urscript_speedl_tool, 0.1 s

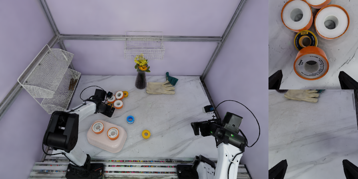R 373 690 342, -11 71 69, 99 0 16, 95. L -195 816 509, 9 90 43, 90 11 -42, 95. Camera 880, 0 76 65, 100 0 0

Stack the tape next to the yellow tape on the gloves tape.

speedl(in_tool([0.000, 0.000, 0.000, 0.00, 0.00, 0.00]), a=5) # right
rq_move(0) # right
speedl(in_tool([-0.009, 0.000, 0.110, -0.01, -0.07, 0.02]), a=5) # left
rq_move(1) # left
